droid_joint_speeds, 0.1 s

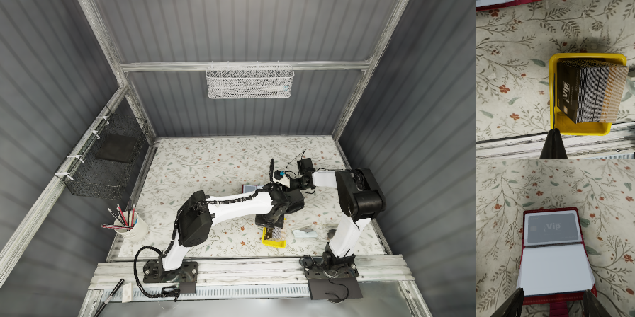R joints 6 105 52 -15 -51 -62, 330 -133 57, 13 80 -59, 98 -18 -2, 53. L joints -71 119 102 -72 -6 -58, 149 -72 110, 10 1 -99, -22 -97 -3, 0. Camera -148 42 876, 64 -1 -77, -2 -100 -1

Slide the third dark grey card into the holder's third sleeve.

[0.00, 0.00, 0.00, 0.00, 0.00, 0.00, 0.45, 0.01, 0.00, 0.01, 0.00, 0.00, 0.01, 1.00]
